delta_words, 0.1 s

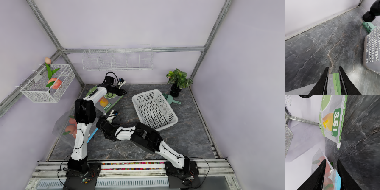R -318 725 370, -59 34 73, 40 91 -10, 30. L -170 726 632, 64 67 38, 68 -26 -68, 22. Camera 791, 0 77 64, 100 0 0

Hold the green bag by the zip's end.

R right 36 down 1 near 3 tipnear 1 cw 5 tipright 3 open 1 L left 4 down 31 near 19 tipnear 5 open 16
